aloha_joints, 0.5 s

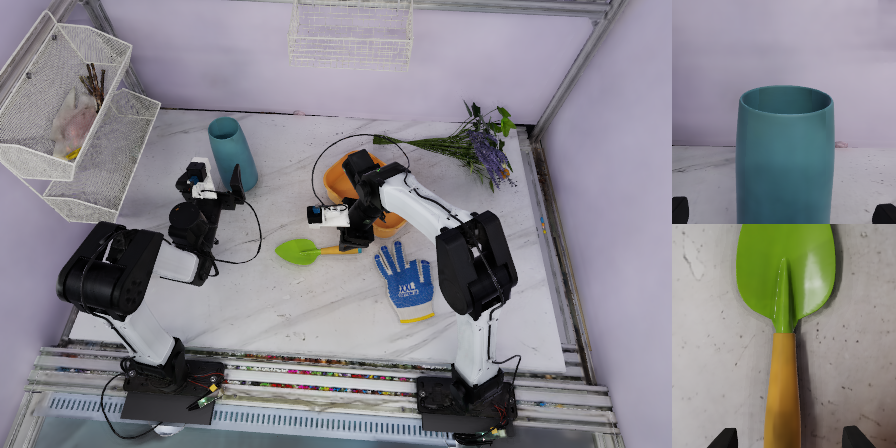R joints 32 115 89 -54 -21 -63, 323 -30 75, -6 38 -92, 99 13 -1, 50. L joints -9 100 25 79 -8 2, 425 263 176, 100 -1 6, 0 -100 -1, 88. Camera -116 -36 915, 49 2 -87, 7 -100 1
[-0.156, 1.741, 0.438, 1.382, -0.147, 0.039, 1.00, 0.561, 2.013, 1.547, -0.935, -0.367, -1.104, 0.57]

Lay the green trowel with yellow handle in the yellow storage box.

[-0.156, 1.741, 0.438, 1.382, -0.147, 0.039, 1.00, 0.573, 2.015, 1.539, -0.921, -0.390, -1.117, 0.58]
